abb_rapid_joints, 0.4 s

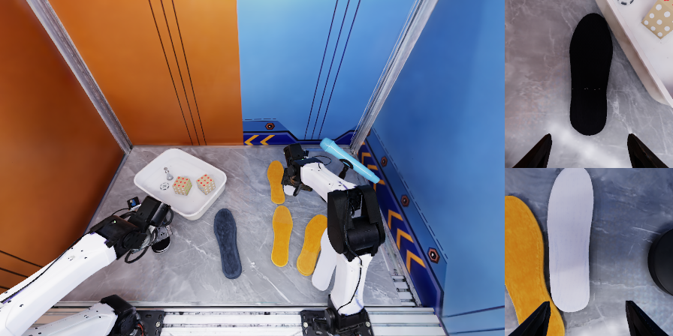R joints 13 116 86 -36 16 27, 470 -247 78, 45 -19 -87, -32 -95 4, 69. L joints -26 65 46 -52 -25 -52, 236 265 118, 44 26 -86, 51 -86 0, 76. Camera -61 -64 788, 65 0 -76, 0 -100 -1
T_ROB_R: MoveAbsJ [12.8,115.7,85.6,-35.8,16.0,27.0], vmax, fine, tool0;
T_ROB_R: g_MoveTo 69.2;
T_ROB_L: MoveAbsJ [-25.9,65.3,45.5,-52.2,-25.3,-52.2], vmax, fine, tool0;
T_ROB_L: g_MoveTo 75.9;

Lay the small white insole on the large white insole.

T_ROB_R: MoveAbsJ [11.8,119.3,88.9,-35.3,13.8,26.1], vmax, fine, tool0;
T_ROB_R: g_MoveTo 69.5;
T_ROB_L: g_MoveTo 76.2;
